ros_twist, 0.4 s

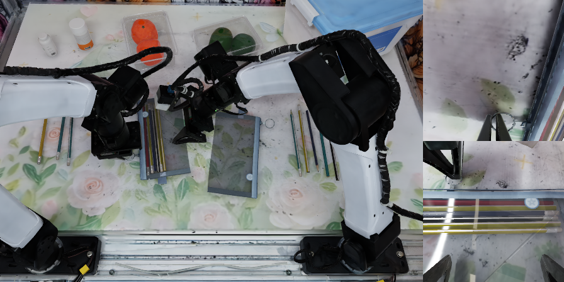R 303 66 22, -10 73 -67, 99 15 1, 90. L 224 179 13, 2 0 -100, 16 -99 1, 6. Camera -119 -8 704, 48 -2 -88, 0 -100 2

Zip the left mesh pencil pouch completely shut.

right_twist: {linear: {x: 0.002, y: -0.001, z: 0.000}, angular: {x: 0.00, y: 0.00, z: -0.01}}
right_gripper: {position: 0.090}
left_twist: {linear: {x: -0.056, y: -0.007, z: 0.000}, angular: {x: 0.00, y: 0.00, z: -0.03}}
left_gripper: {position: 0.000}
